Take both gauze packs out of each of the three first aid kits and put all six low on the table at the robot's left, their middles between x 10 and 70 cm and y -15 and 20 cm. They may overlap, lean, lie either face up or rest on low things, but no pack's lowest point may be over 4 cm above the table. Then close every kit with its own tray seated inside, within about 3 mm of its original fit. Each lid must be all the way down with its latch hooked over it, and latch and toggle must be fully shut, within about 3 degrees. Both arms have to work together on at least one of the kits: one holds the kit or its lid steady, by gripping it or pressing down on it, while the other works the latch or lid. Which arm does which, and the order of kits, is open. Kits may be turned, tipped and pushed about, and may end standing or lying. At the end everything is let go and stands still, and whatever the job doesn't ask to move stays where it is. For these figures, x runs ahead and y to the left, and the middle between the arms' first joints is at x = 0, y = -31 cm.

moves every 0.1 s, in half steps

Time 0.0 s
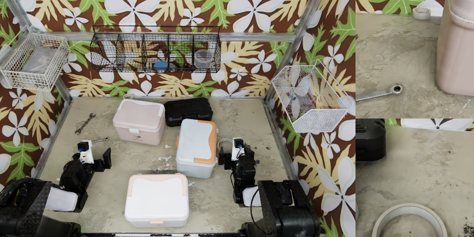C551 R560698367505527596600491497097 L414695366508525596600492494096

R494502502495496508460 L504512500492500499479
R486504505489492517460 L506522500484502501479
R474468522487486531460 L517518507474504500489
R465426539490482543460 L527504516470506500500
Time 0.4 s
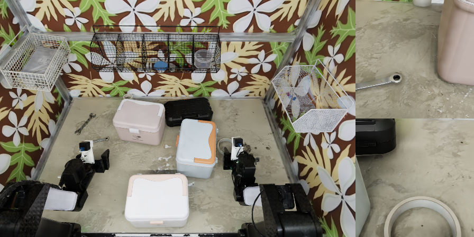C551 R557697368498532595600499502038 L415697366509532594599492493076

R441390555490474549460 L538484523466508499500
R417390555482464551472 L543486520458506501500
R377428552466454543488 L541490511450506504500
R352458546457448537500 L540492503445504506500
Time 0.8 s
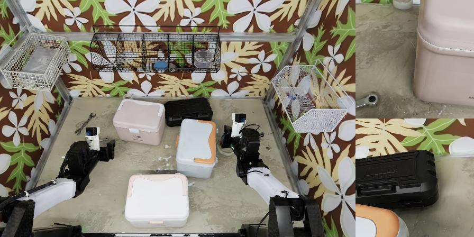C551 R545675380476530592596520519000 L423688373515543589599491488076

R324490542449442532500 L536488497441504509500
R322506538443442530500 L535480491439504511500
R327500536443444530500 L535472487437502513500
R327486534447446530500 L534476481434502517500
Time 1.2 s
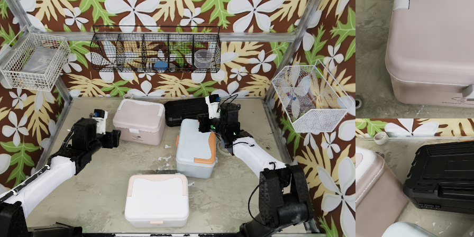C551 R517672390445543572583539539000 L431677377516561578599492486076

R327478532454450528500 L534480475432502519500
R325480528458450527500 L531478468432502521500
R331488524464454523500 L530470472440502521500
R340494523468458521500 L530462474444502522500
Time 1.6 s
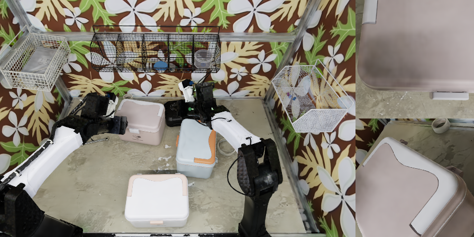C551 R489667399425545548566556551000 L440667380515578561598495483076

R372496516477468516500 L528464478456502521500
R399492514483474513500 L527466484464500517500
R441492505489484509500 L517478485475500514500
R467490505496492506500 L512484495483498509500
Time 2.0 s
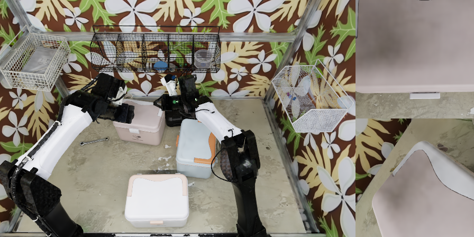C551 R473666402417542536556563554000 L447658382512585552598498481076

R486498499496496504500 L501500490487498507500
R490498499 L497508490492496505500
R490500499 L495510490492498505500
R490500499 L497508492494498505500
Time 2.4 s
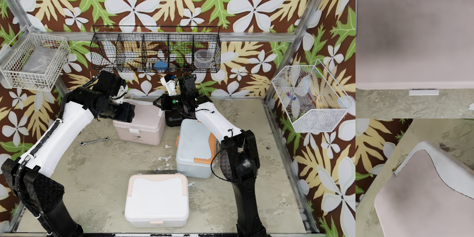C551 R473666402417542536555564554000 L447657381511586549598498481076

R490500499 L497508494496498504500
R490500499 L498506496496498504500
R492502499 L498504498
R494502500
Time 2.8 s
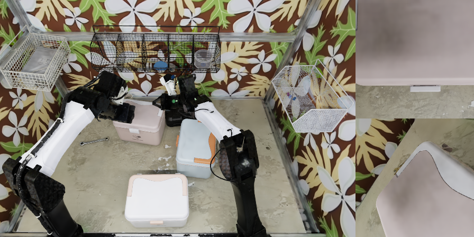C551 R472666402416542534554564554000 L447658381510587548598499482076

hold
hold
hold
hold
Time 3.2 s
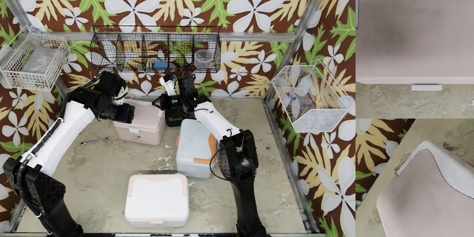C551 R472666402416542534554565554000 L446658380509588547598500482076

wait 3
L507508509504500498495
L513514517508500497495
L518548520510500495500
L521580518508500495500
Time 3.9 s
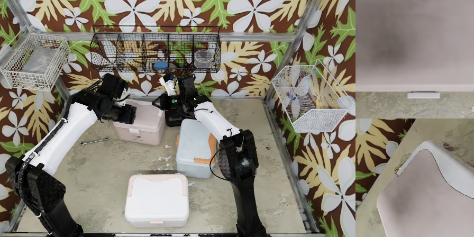C551 R472666402416542534554565554000 L448664382509587548598500482071

L520600506508498495500
L520594502513498493500
L516578497515498493500
L512564497517500493500
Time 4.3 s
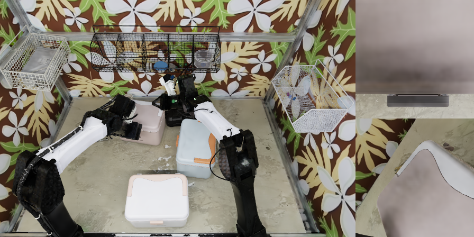C551 R472666402416542534554565554000 L450686378508590543598500482071

L506536498514500495500
L502518498512500495500
L501494508510500495500
L501488512508500497500
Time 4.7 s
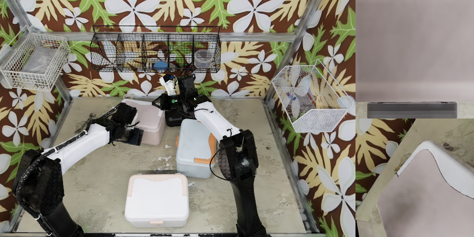C551 R472666402416542534554565554000 L450692378508589545598500481071

L502486520506500497500
L504488526506500498500
L505488533
L503498532
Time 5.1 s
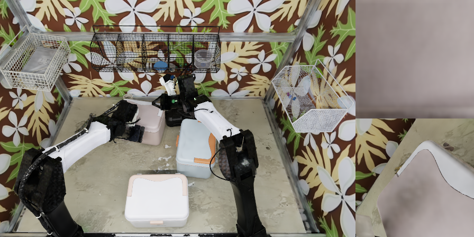C551 R472666402416542534554565554000 L452690381509588547598500481071

L500502526
L498502522
L495500514
L493500509
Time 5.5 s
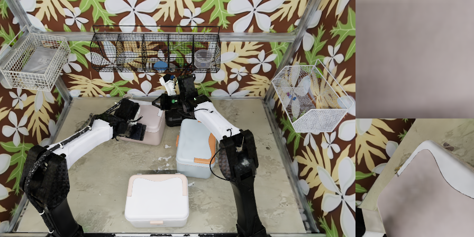C551 R472666402416542534554565554000 L453691383509588547598500482071

L493500509
L493498509
L493498509
L493498509
L495498510502500498460
L497498508502500498460
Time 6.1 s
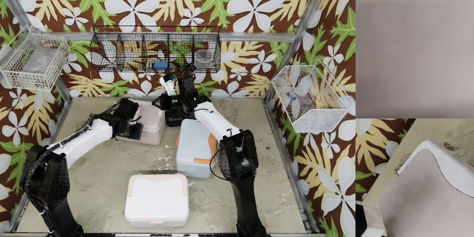C551 R472666402416542534554565554000 L451691384508588547598500482047

L502498506502500498479
L506496504502500496489
L506496504502500498489
L506496504502500498489
L506496504
L504498504
L504498504
L504498502
L504498502
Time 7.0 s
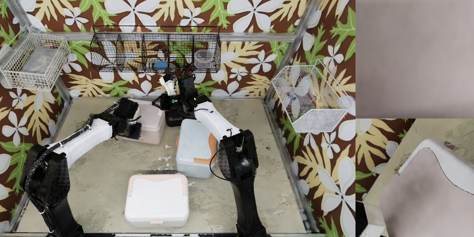C551 R472666402416542534554565554000 L451691384508588547598501482042

L502496502
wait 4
R496500496502498500500 L500498500
R495502492 L500498498
R490508479504494502500 L493498487
R485516467504492502500 L488498479502500498490
R482522452504490502500 L479498462
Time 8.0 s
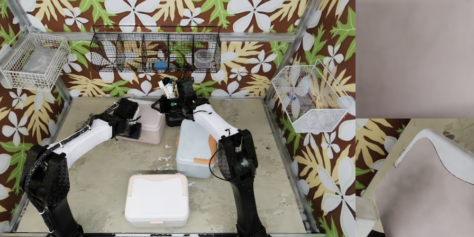C551 R471672400416544532554565553000 L451691384509587549598500482042

R480506444506488502500 L469500443
R482482444512488505500 L460500428
R482466446515488507500 L454500420494498502490
R486468451517490509500 L456500426494498502490
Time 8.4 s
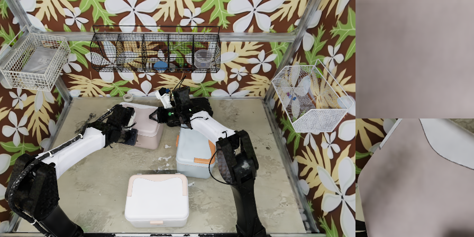C551 R468678392415545527552566554000 L448691377510586550598500480042

R485480457515490509500 L457500434494496502490
R491496467513492507500 L464500447492496501490
R496504478511494507500 L470502455492496501490
R504512480508496503500 L474506454486496503490
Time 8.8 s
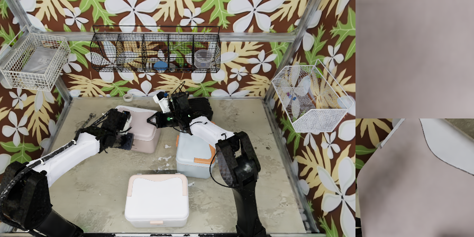C551 R466679389413541526548565559000 L445691372510587549598500480042

R507524483 L474508450478496504490
R509530483 L471508439463496509490
R512536481494500496500 L470510429447498514490
R513534483493502493500 L472506429437498515490
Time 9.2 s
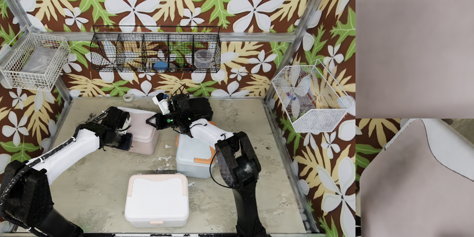C551 R465679387411537525544564563000 L444691370508592539598500480042

R517534487491504491500 L475502434432498517490
R517534489491504491500 L475496438435498515490
R517534487491504491500 L477492440437498515490
R517534489491504491500 L478490450447498514490
